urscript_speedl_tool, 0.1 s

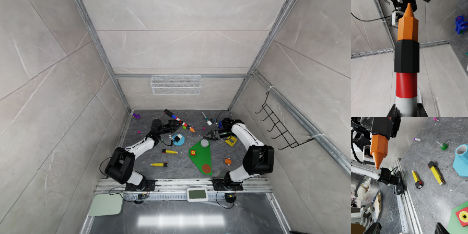R 209 663 378, -95 32 -6, 23 80 56, 61. L 43 610 459, 93 -1 38, -6 98 17, 20. Camera 910, 0 76 65, 100 0 0

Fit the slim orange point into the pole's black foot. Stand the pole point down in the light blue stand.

speedl(in_tool([-0.041, 0.082, -0.060, -0.20, 0.28, 0.15]), a=5) # right
rq_move(92) # right
speedl(in_tool([0.001, 0.015, -0.003, -0.29, -0.17, -0.23]), a=5) # left
rq_move(255) # left
